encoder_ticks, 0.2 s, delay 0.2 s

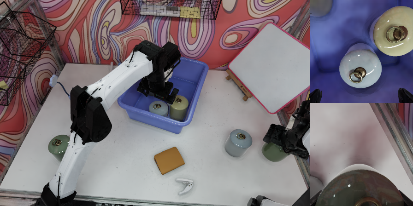R joints -26 70 48 -45 2 1, 243 -430 103, 34 -21 -92, -48 -88 2, 82. L joints -38 133 139 -85 -2 -12, 385 14 154, 17 -7 -98, -41 -91 -1, 93. Camera -123 -3 736, 64 4 -77, 6 -100 0
1753,2844,2595,1532,2070,2063,82,1614,3561,3631,1076,2020,1907,93

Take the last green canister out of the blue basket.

1747,2866,2528,1666,2050,2053,66,1614,3561,3631,1076,2020,1907,93
